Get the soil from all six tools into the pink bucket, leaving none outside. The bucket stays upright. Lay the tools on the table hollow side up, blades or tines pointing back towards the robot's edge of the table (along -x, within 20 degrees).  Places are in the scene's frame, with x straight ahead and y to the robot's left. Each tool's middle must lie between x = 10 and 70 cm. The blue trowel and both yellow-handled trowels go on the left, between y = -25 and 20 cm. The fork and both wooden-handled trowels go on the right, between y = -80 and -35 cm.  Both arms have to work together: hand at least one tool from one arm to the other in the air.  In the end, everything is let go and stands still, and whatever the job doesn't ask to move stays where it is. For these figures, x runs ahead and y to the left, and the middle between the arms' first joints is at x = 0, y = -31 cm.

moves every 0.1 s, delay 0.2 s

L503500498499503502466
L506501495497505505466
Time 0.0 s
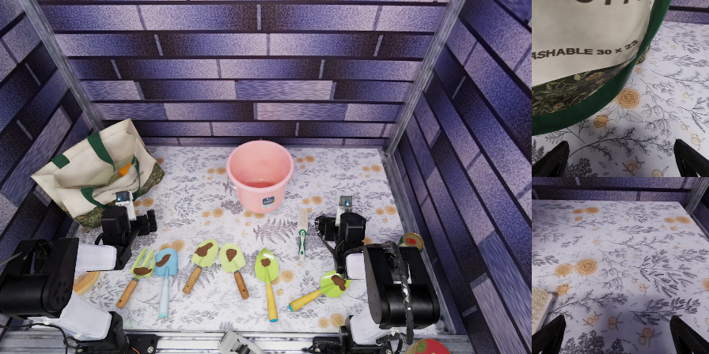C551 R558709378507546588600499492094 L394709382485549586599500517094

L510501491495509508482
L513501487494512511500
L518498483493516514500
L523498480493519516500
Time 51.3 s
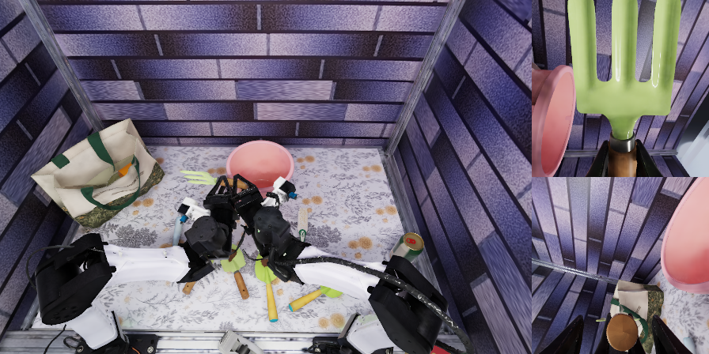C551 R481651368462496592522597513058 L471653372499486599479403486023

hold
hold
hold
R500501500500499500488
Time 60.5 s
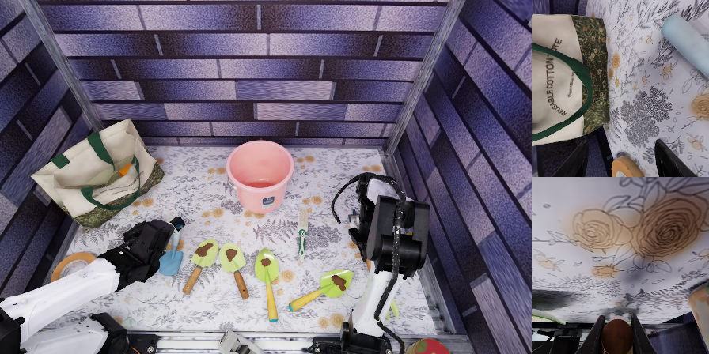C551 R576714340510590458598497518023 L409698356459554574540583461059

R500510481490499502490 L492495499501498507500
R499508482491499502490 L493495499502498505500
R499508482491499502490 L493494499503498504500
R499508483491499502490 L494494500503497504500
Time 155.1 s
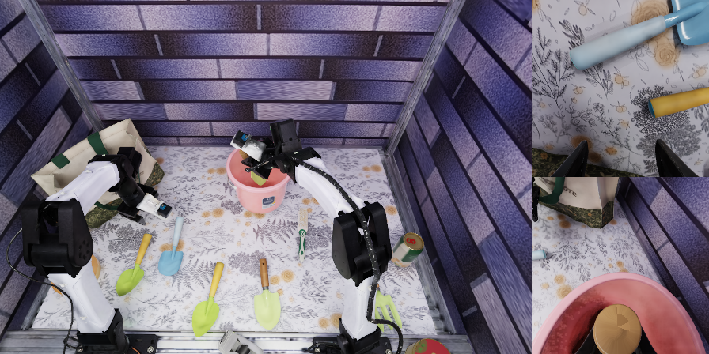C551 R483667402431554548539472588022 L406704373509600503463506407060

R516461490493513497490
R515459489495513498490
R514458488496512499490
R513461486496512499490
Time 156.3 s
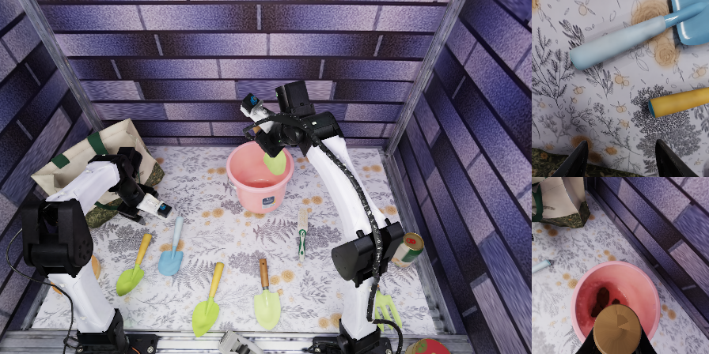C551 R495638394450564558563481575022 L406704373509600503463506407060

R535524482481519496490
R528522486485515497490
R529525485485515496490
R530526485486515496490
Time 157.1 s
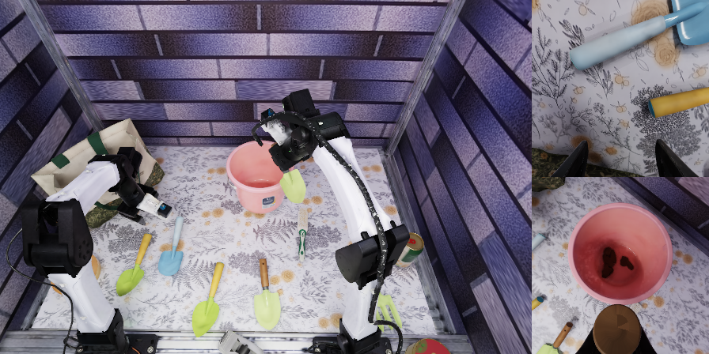C551 R509651384469584545580497560022 L406704373509600503463506407060

R529526485487514496490
R530528484487514495490
R528526484488513495490
R529527483487514495490
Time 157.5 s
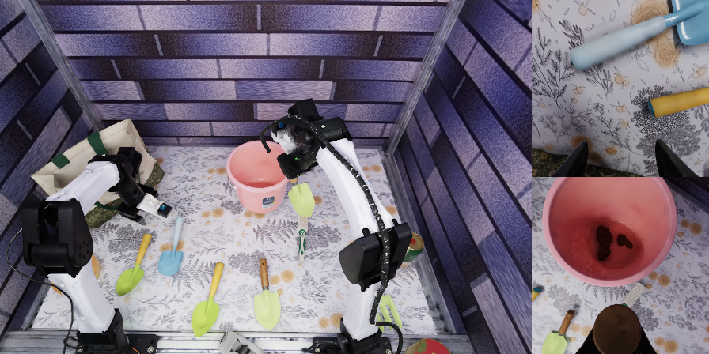C551 R516660380476590536585502552022 L406704373509600503463506407060

R529528483486514495490
R528526482487513495490
R529527481486513495490
R529530480486513494490
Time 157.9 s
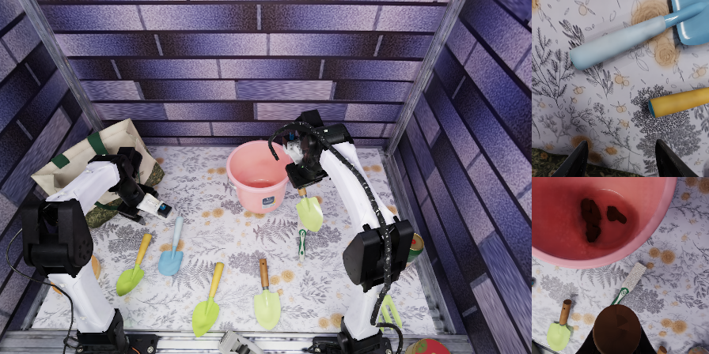C551 R523669376483595526591505542022 L406704373509600503463506407060

R527527481487513494490
R529529480486513494490
R529530480486514494490
R528530480486513494490
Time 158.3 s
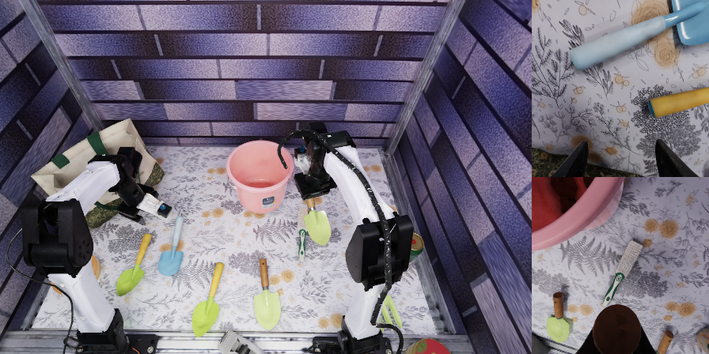C551 R530680372489599513595507529022 L406704373509600503463506407060

R529532481485513494490
R528534482485513494490
R527535483484512494490
R527541482483512493490
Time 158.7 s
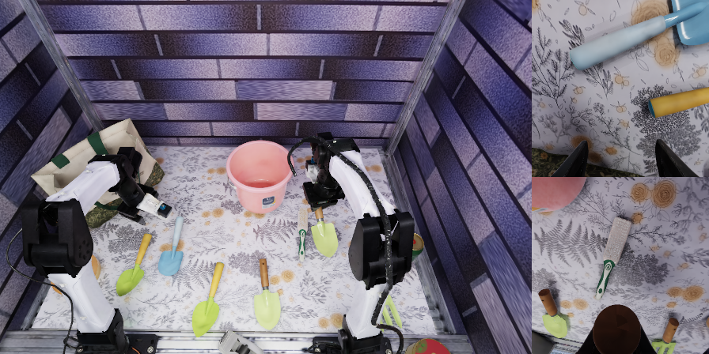C551 R538688367492600503598507517022 L406704373509600503463506407060

R526544481483512494490
R526546480483512494490
R522545481485510494490
R517542484488507495490
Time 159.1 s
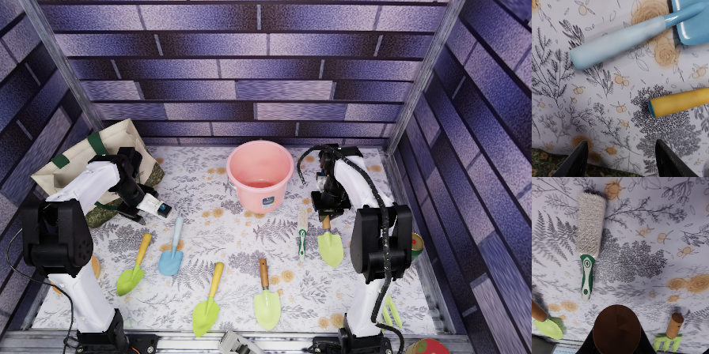C551 R545699363495599490600506505022 L406704373509600503463506407060

R513538485490505496490
R511532487491504496490
R509523489493503496490
R507520489493502496490
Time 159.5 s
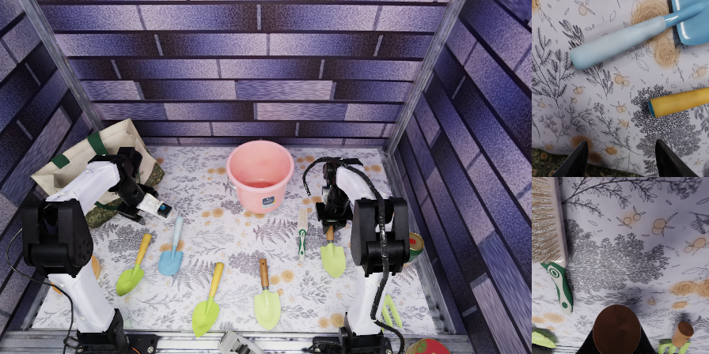C551 R548710360496598483600504499022 L406704373509600503463506407060

R506518488493502497490
R506519487493502497490
R506519486492502497490
R506517486492501497490
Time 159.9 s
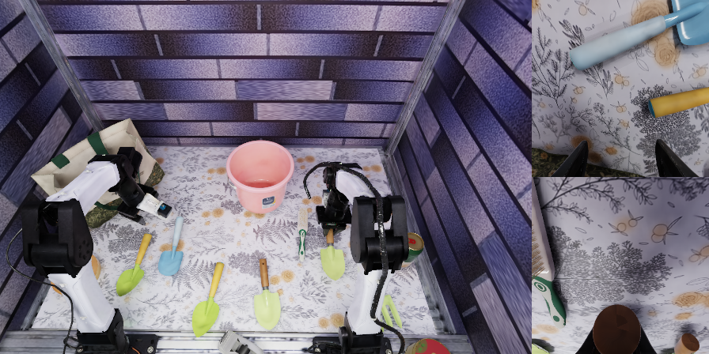C551 R548713361496599483600504499022 L406704373509600503463506407060

R506516486492501497490
R506516485492501497490
R506515485492501497490
R506512485492501497490
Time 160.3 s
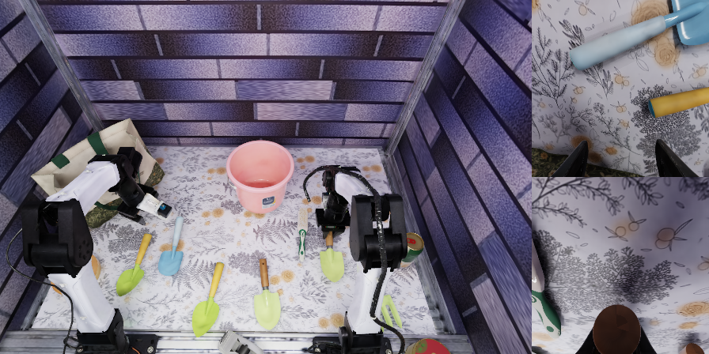C551 R548717360496598483600504498022 L406704373509600503463506407060

R506509486492501497490
R506508486492501497490
R506507485492501497490
R506507485492501497490
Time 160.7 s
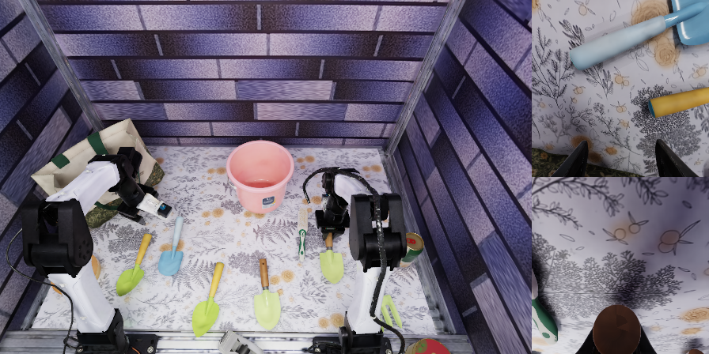C551 R548718360496598483600504498022 L406704373509600503463506407060

R506506486493501497490
R504503489494501498490
R503500492496501498490
R501499496
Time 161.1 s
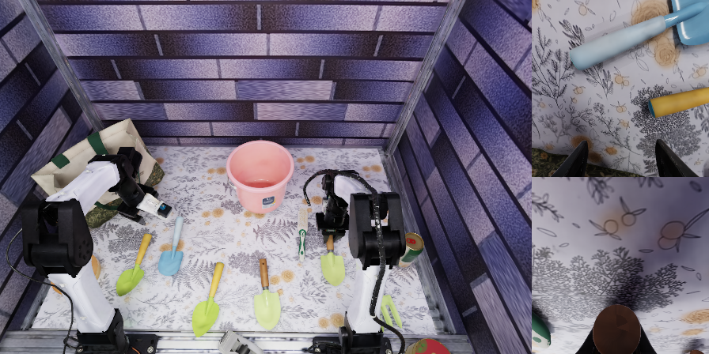C551 R549720358497598478600502498022 L406704373509600503463506407060

R500499498
hold
hold
hold
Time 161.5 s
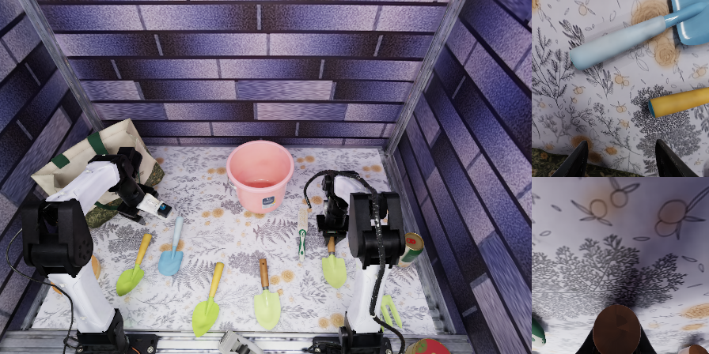C551 R550720356499597475600501497022 L406704373509600503463506407060

hold
R499500501501500501525
R499500501501500501525
R499500501501500500522
hold
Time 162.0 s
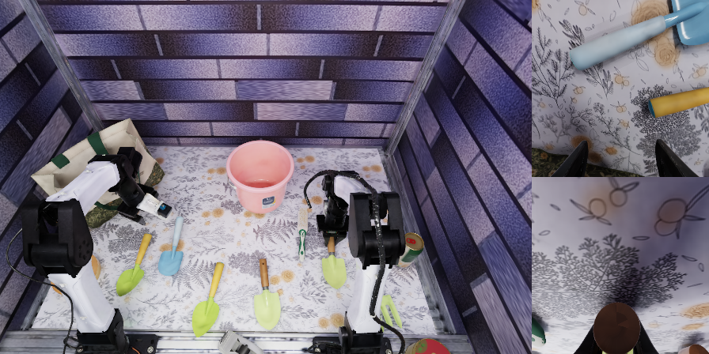C551 R550720356499597475600501497045 L406704373509600503463506407060

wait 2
R500491499499500500500
R500482497498500500500
R500470498
R500461501499500500500
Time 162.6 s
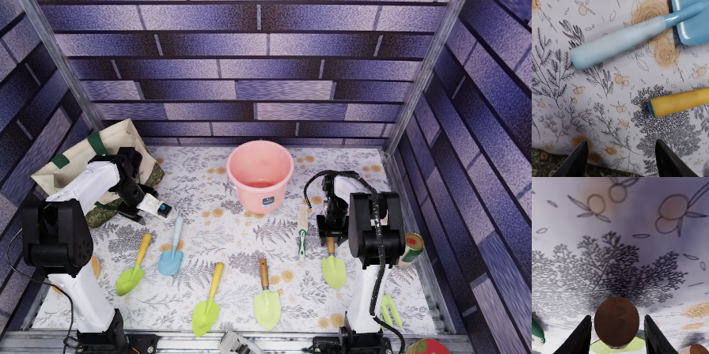C551 R550720355499596474600500497046 L406704373509600503463506407060

R500453506501500500500
R500447508503500501500
R500448507503500501500
R500452504503500500500
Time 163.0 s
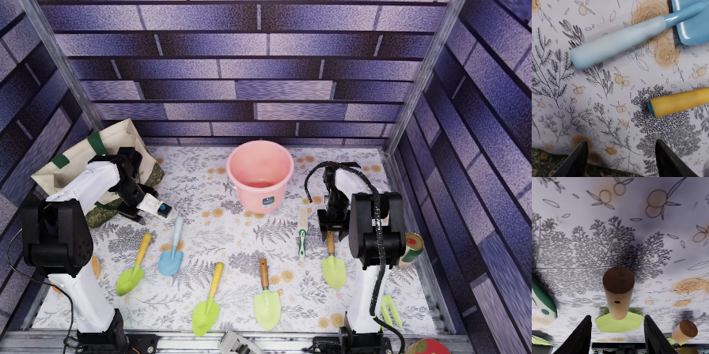C551 R550710358499596474600501497046 L406704373509600503463506407060

R500467499
R501479496
R501487496
R501489499
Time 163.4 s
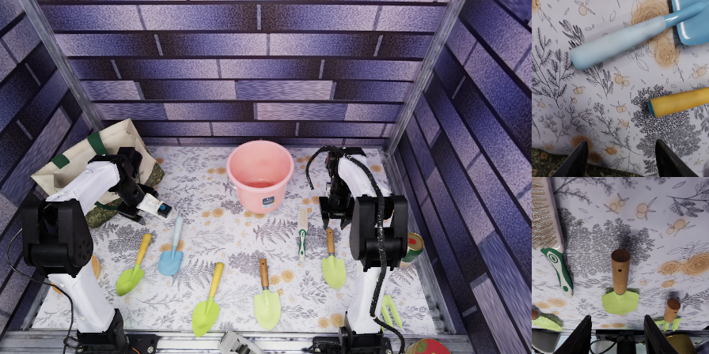C551 R550700359498597475600501497046 L406704373509600503463506407060

R500490501
R500490502
R500491502
R500492502
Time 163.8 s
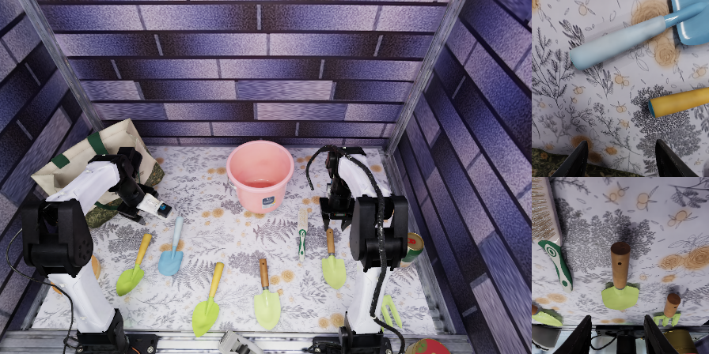C551 R550700358498596474600501496046 L406704373509600503463506407060

R500496501
hold
hold
hold
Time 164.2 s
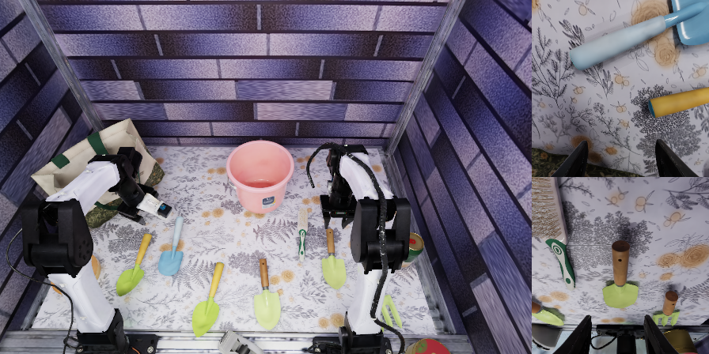C551 R550697359498597476600501496046 L406704373509600503463506407060

hold
hold
hold
hold
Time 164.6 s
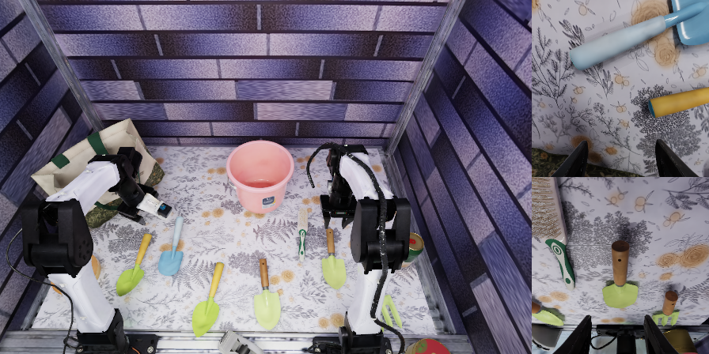C551 R550697359498597476600501496046 L406704373509600503463506407060

hold
hold
hold
hold
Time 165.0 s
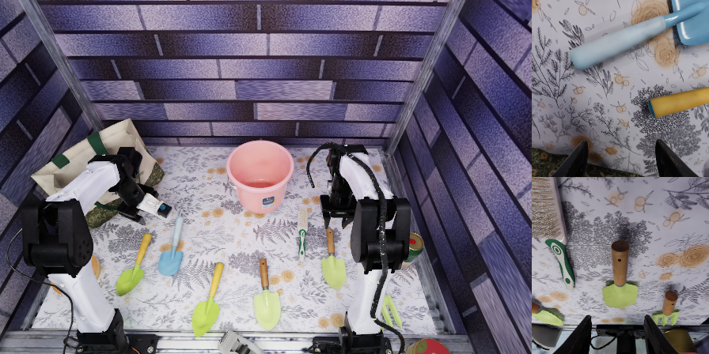C551 R550697359498597476600501496046 L406704373509600503463506407060

hold
hold
hold
hold
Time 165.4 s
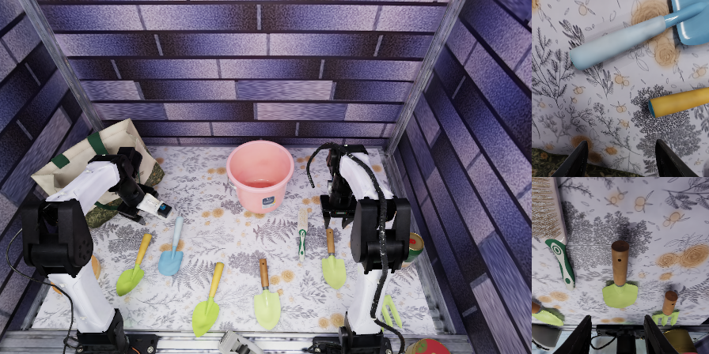C551 R550697359498597476600501496046 L406704373509600503463506407060

done
